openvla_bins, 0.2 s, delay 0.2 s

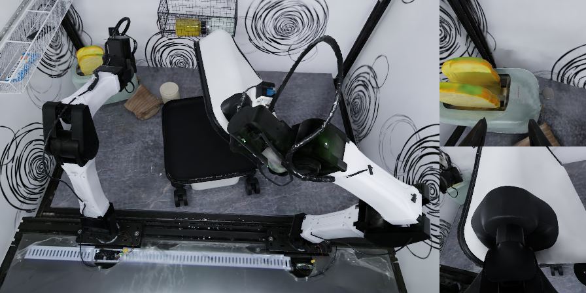R 52 -43 616, -29 -32 90, 94 8 33, 43. L -374 -315 946, -43 -46 78, 90 -22 37, 44. Camera 894, 2 -51 -86

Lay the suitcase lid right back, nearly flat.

149 122 127 128 128 130 100 127 129 129 137 116 115 121
